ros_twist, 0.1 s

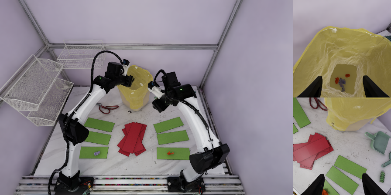R 345 -153 295, 42 31 -85, 72 -69 10, 61. L 551 28 289, 74 -37 -56, -45 -89 0, 61. Camera -109 -81 905, 63 -1 -78, 0 -100 1

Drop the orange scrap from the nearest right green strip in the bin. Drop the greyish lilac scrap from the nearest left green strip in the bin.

right_twist: {linear: {x: -0.081, y: -0.039, z: -0.071}, angular: {x: -0.19, y: 0.17, z: 0.13}}
right_gripper: {position: 0.062}
left_twist: {linear: {x: -0.129, y: 0.071, z: 0.036}, angular: {x: 0.13, y: 0.25, z: -0.07}}
left_gripper: {position: 0.062}
